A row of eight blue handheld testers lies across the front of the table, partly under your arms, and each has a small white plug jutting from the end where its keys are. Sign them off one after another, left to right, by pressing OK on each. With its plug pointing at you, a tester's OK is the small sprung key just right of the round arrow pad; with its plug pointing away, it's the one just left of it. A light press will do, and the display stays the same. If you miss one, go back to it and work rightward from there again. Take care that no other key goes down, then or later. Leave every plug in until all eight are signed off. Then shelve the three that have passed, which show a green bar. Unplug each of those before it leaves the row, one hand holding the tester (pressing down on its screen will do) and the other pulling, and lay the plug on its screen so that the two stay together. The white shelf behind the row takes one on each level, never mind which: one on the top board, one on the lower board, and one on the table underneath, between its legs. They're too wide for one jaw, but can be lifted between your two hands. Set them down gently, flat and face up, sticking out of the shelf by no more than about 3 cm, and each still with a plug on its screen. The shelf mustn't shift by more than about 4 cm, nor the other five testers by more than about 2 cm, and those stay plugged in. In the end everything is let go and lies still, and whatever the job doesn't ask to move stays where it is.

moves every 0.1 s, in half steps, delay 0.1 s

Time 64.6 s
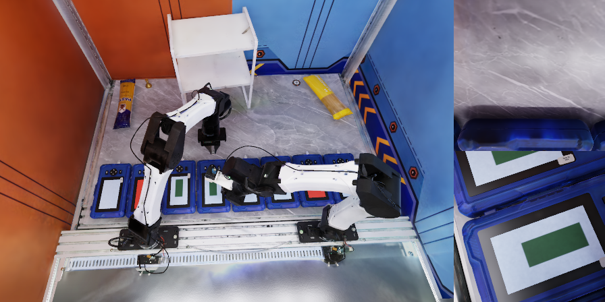C560 R498707331447583516528499596000 L483717371500596472600502506010

R567494503 L515478447530500500491
R569498500501494499500 L517482451537500498491
R565504499500494497500 L507494456531498501491
R569502497500492497500 L507496453531496501491
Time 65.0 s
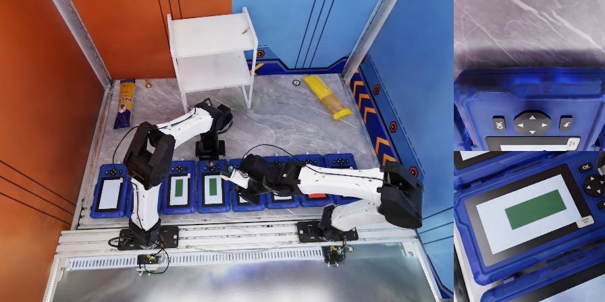C560 R510705333446582518530499595000 L484713358499599483600501503010

R572502494498492496500 L510498455534494501491
R566506495498492496500 L506502457530494502491
R541506490494504498500 L509516460533494502491
R516510488489514498500 L511532464534492501491
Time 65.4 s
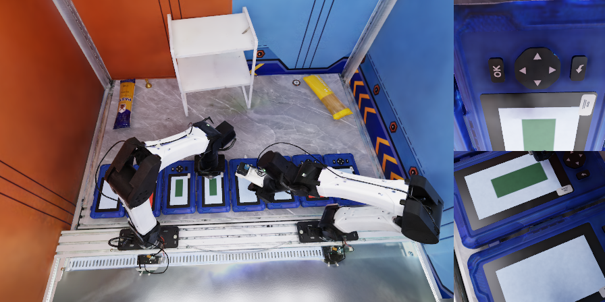C560 R519704334445582519530498595000 L484713349499600494600501503010

R505510488487518497500 L507538468530492502491
R502508491486530498500 L509528492524492500491
R502508494484540500500 L512518519520492496491
R503506497484548500500 L513512525515494498491
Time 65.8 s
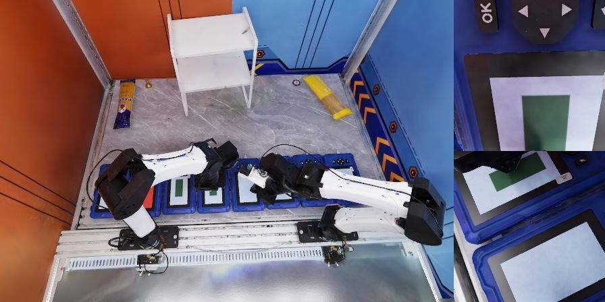C560 R520705332447583519538504592000 L484718341498600503600502503010

R504504501483552501500 L507508519511496499491
R504502504483554501500 L505506515508496499491
R503500505483556501500 L501506511507496501491
R500498506485556502500 L501504508506498502517
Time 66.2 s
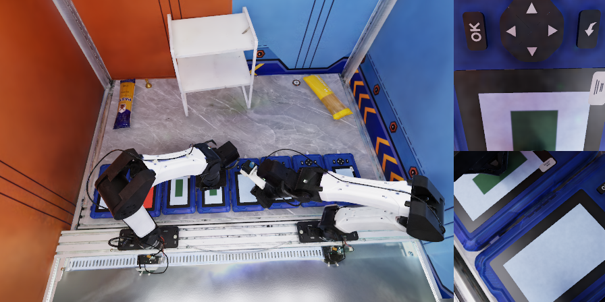C560 R521706331452585524560512579000 L485719342500600506600500504010

R498496506486558501500 L501504508504498504517
R496492510490544502500 L499490510506498502514
R495492512496528502500 L499478510
R472498499503528497516 L502458507
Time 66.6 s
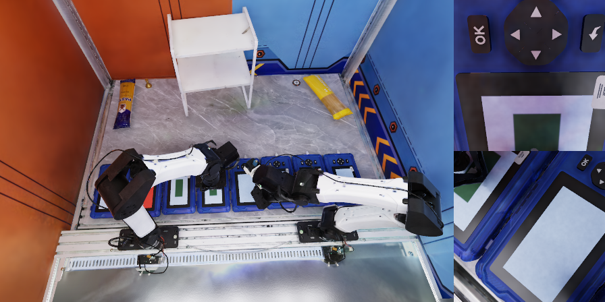C560 R521706331457586527575517563000 L485719343499600507600501505026

R446506482507534493516 L503440505
R442506481508530494512 L505442507
R445504489511536496516 L469454505504500501500
R449500495513542498516 L435470504506500505500
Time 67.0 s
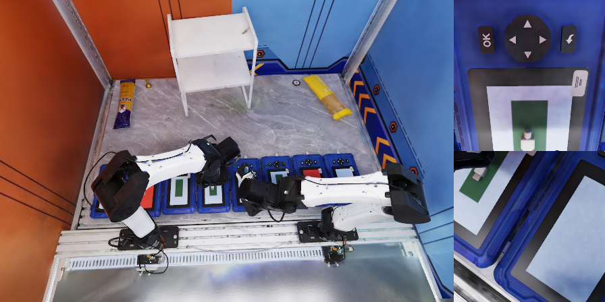C560 R514709326464588531581513558019 L486713344500600509600499505026

R444500491514540496508 L417476504507500507500
R444506485515540495516 L408478504507502507500
R448508486514542493516 L408480504507506507500
R452510487515540492509 L414482504507508507500
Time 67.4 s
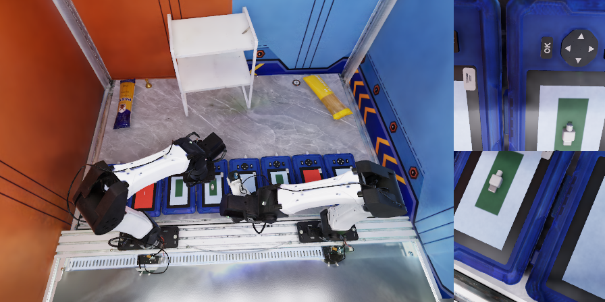C560 R504711322472587540590509543046 L472708345500599514600499509026

R454510486515540492516 L414482504510508506500
R458512484516540490516 L414484504510510506500
R461512484516538488509 L417484504507510507500
R462516482518538486517 L415484505507510507500
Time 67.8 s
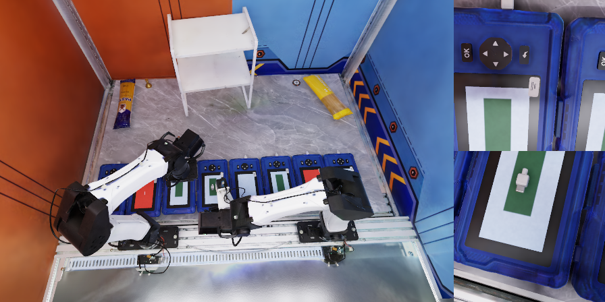C560 R493713317481586547596506527062 L458705346499598520599499510026

R466516484516538485516 L417484506507512507500
R471516485517536483508 L419486504507512507500
R493532499516524485500 L424484502506514505500
R513546512515516486500 L424484502507516504500
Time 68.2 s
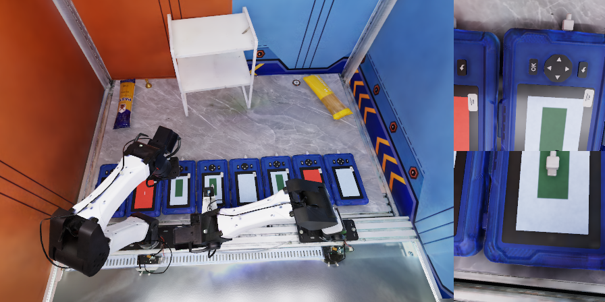C560 R483715313490586551599505512077 L444701347496597525599501512026

R528552520513508485500 L429486501506516502500
R522552520512504487500 L431486503506518502500
R514550520512502489500 L435486504506520500500
R511546521511502491500 L440486508506520500500
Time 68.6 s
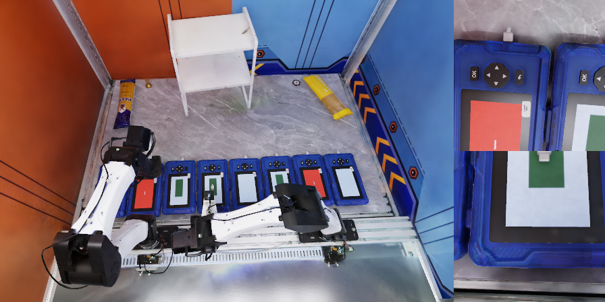C560 R485720313494585552600502509077 L431699348494596528599502513026

R510534519511500491500 L464486508507520498500
R511526518511500491500 L477484511508522499500
R511520518511500491500 L478482515510518498500
R512518516511500491500 L474478517510514498500
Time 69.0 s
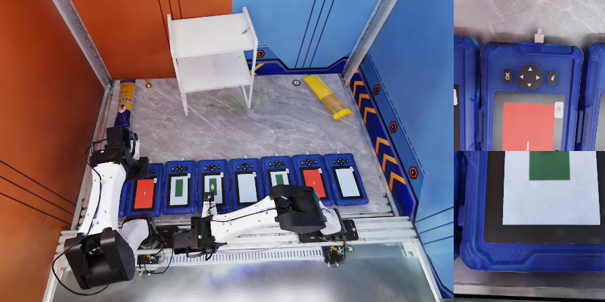C560 R485723313493585552600503509077 L423699347495596528599502510026

R514518518511500488500 L477478520511512499500
R517518517511500488500 L483476522511512499500
R514514515509500490500 L486480522510512498500
R512506511507500493500 L486480522510510498500
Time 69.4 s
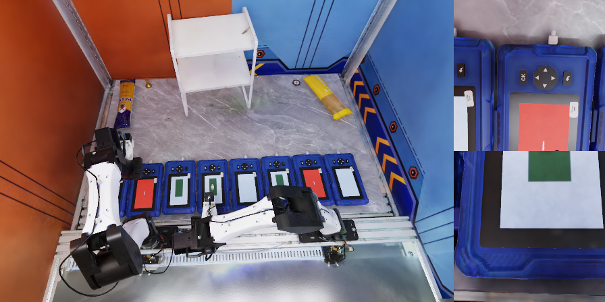C560 R485725315495584554600500509077 L418698347495595530600502509026

R509500505505500494500 L486480522510510498500
R507500504 L487480523511510499500
R504500501 L489480522511508499500
L494480522511508499500
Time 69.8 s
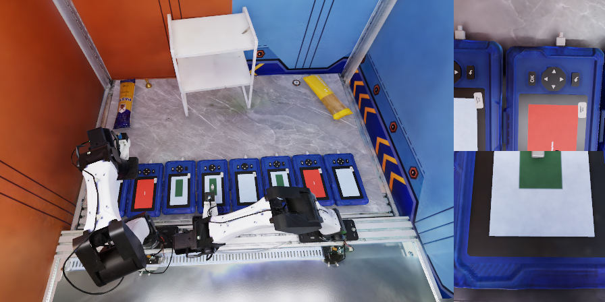C560 R487726316497583556600497509077 L415698347496595530600502508026

L497480524511508499500
L500480524511506499500
R497500497 L500482524510506498500
R497500497 L499482523510504498500
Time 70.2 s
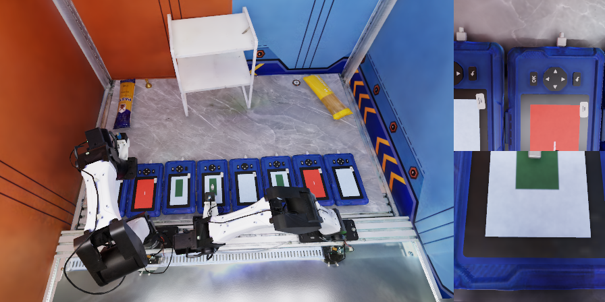C560 R487726316498582557600497509077 L415697347496595531600502507026

R497500497 L499482523510504498500
R497498497 L500486518508504499500
R497500497 L501492511506504500500
R497498497 L500496506
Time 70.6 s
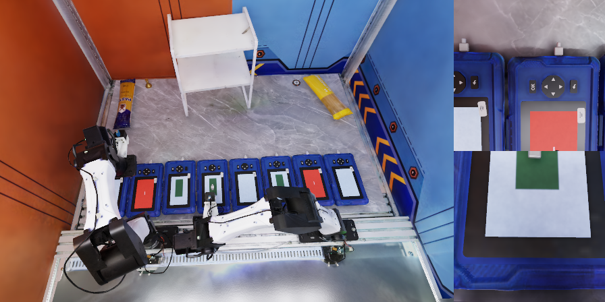C560 R487726316498582557600497509077 L415695349497594534600501505026

hold
hold
hold
hold
